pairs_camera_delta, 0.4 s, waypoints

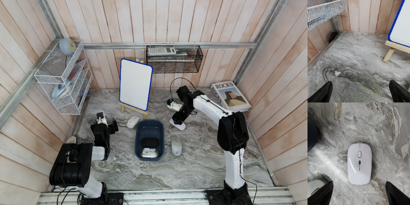R 159 97 950, -17 51 84, 64 -60 49, 81. L -289 112 916, -22 -51 83, 97 -17 15, 90. Camera 881, 0 -63 -77

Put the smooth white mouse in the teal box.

R: position x=-3 y=+39 z=+52 rotation rx=-0.3 ry=+0.0 rz=-0.2 grip=+1 | L: position x=+0 y=+0 z=+0
